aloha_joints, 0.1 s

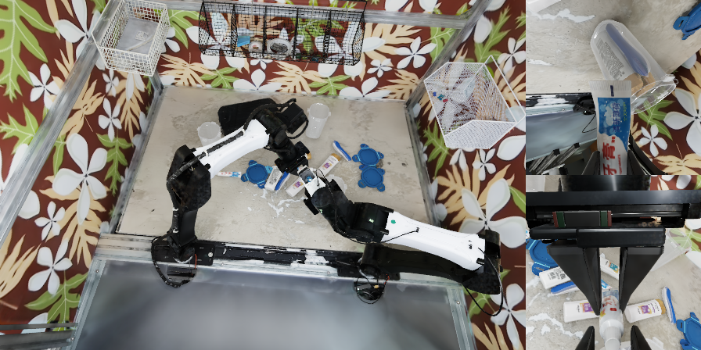R joints 70 53 42 -27 42 0, 198 -87 214, 82 32 -47, 52 -74 41, 27. L joints -45 110 102 -62 38 -81, 235 -71 191, -25 -61 -75, 55 -73 42, 18. Camera -178 43 944, 47 2 -88, 7 -100 2
[-0.778, 1.927, 1.778, -1.087, 0.657, -1.405, 0.19, 1.219, 0.927, 0.728, -0.464, 0.739, 0.001, 0.29]

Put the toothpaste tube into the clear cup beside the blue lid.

[-0.778, 1.927, 1.778, -1.088, 0.657, -1.405, 0.16, 1.218, 0.937, 0.731, -0.461, 0.719, -0.003, 0.22]
